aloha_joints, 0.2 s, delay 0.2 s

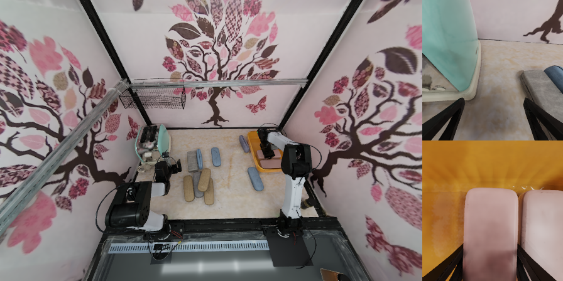R joints 2 129 101 -59 25 89, 441 -365 38, 5 -42 -91, -100 -4 -4, 69. L joints 3 89 20 44 2 -2, 375 317 71, 90 1 -43, 3 -100 4, 94. Camera -57 60 801, 64 -1 -77, -2 -100 -1
[0.049, 1.554, 0.343, 0.763, 0.035, -0.039, 1.00, 0.028, 2.256, 1.759, -1.032, 0.437, 1.552, 0.73]

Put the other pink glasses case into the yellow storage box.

[0.049, 1.554, 0.343, 0.763, 0.035, -0.039, 1.00, 0.027, 2.247, 1.680, -0.989, 0.427, 1.535, 0.29]
